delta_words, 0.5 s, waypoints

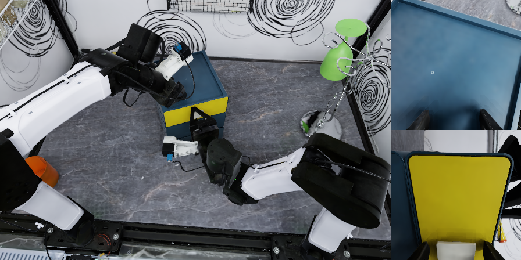R 1 573 415, -33 2 94, -2 -100 1, 54. L -51 528 475, 50 76 42, 64 1 -77, 55. Camera 763, 0 84 55, 100 0 0

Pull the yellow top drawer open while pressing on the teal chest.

R close 26 L left 9 down 18 near 7 tipnear 3 ccw 1 tipleft 2 close 1
